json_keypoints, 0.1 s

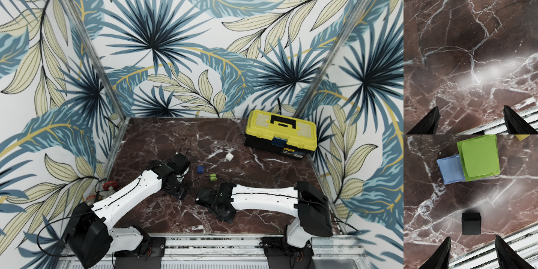R 118 -36 65, 12 -7 -99, -47 -88 1, 55. L 197 164 110, 15 -6 -99, -43 -90 -1, 78. Camera -111 60 885, 63 -1 -78, -1 -100 1
{"right": {"points": [103.6, -27.4, 184.0, 135.3, -2.7, 64.9, 99.8, -68.7, 65.3]}, "left": {"points": [179.3, 171.2, 228.1, 175.6, 119.9, 109.1, 217.9, 208.2, 110.0]}}

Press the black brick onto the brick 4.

{"right": {"points": [100.9, -25.0, 171.6, 136.1, -2.3, 52.9, 99.5, -68.8, 53.6]}, "left": {"points": [179.5, 171.0, 228.1, 175.5, 119.7, 109.0, 218.0, 208.4, 110.1]}}
